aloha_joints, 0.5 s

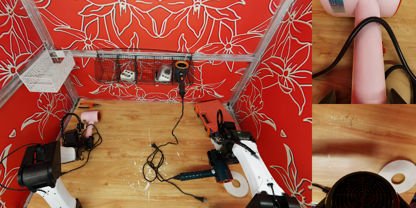R joints -3 79 66 -73 2 -11, 236 -321 140, 5 -4 -100, 14 -99 4, 73. L joints 15 105 38 25 8 7, 409 397 18, 75 8 -66, 11 -99 0, 64. Camera -81 -18 876, 68 0 -73, 3 -100 2
[0.267, 1.832, 0.660, 0.445, 0.133, 0.117, 0.67, -0.044, 1.381, 1.146, -1.280, 0.037, -0.198, 0.76]

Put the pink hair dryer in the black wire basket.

[0.254, 1.872, 0.705, 0.486, 0.135, 0.111, 0.65, -0.044, 1.381, 1.146, -1.280, 0.037, -0.198, 0.33]
